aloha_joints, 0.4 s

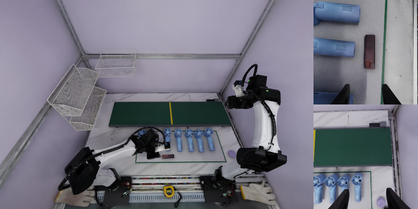R joints -18 91 112 -81 -8 -14, 345 -377 324, 52 -1 -86, -1 -100 0, 55. L joints -49 77 42 -29 17 32, 156 41 78, 4 -52 -85, -100 -6 -2, 42. Camera -118 64 894, 63 -1 -78, -1 -100 1
[-0.861, 1.346, 0.737, -0.503, 0.301, 0.561, 0.46, -0.313, 1.580, 1.952, -1.411, -0.140, -0.241, 0.60]

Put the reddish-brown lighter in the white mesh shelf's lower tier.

[-0.857, 1.328, 0.705, -0.491, 0.323, 0.561, 0.45, -0.313, 1.580, 1.952, -1.411, -0.140, -0.241, 0.61]
